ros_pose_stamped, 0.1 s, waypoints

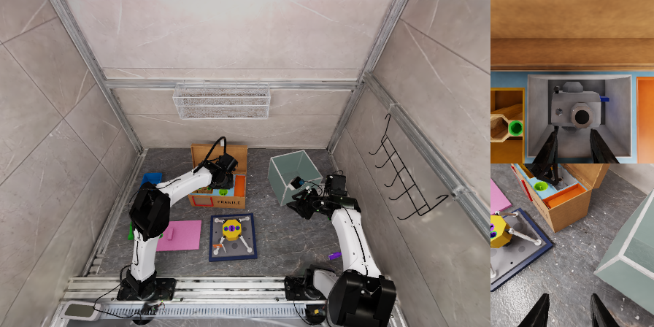R 269 -243 201, 47 60 -65, 79 -62 0, 39. L 417 46 107, 44 -1 -90, -2 -100 0, 30. Camera -131 -48 905, 65 -1 -76, 0 -100 1
right_pose: {position: {x: 0.2691, y: -0.2431, z: 0.2008}, orientation: {x: -0.816, y: -0.398, z: -0.377, w: 0.184}}
right_gripper: {position: 0.0392}
left_pose: {position: {x: 0.4167, y: 0.0464, z: 0.1072}, orientation: {x: 0.975, y: -0.011, z: 0.223, w: 0.004}}
left_gripper: {position: 0.0304}

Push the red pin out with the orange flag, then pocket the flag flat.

right_pose: {position: {x: 0.2699, y: -0.2424, z: 0.2007}, orientation: {x: -0.818, y: -0.397, z: -0.376, w: 0.181}}
right_gripper: {position: 0.0400}
left_pose: {position: {x: 0.3667, y: 0.0566, z: 0.1572}, orientation: {x: 0.972, y: 0.099, z: 0.168, w: 0.129}}
left_gripper: {position: 0.0563}
